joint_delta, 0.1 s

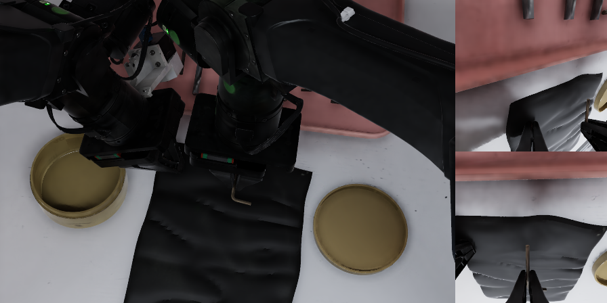R joints 40 126 102 -70 -6 50, 293 -27 42, -15 6 -99, -17 -98 -3, 2. L joints -27 118 78 -39 30 -20, 323 39 18, -10 -51 -85, -16 -84 52, 0. Camera 3 1 701, 44 -3 -90, -1 -100 3

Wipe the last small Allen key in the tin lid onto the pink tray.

R500487500500498500498 L500501498492488502500
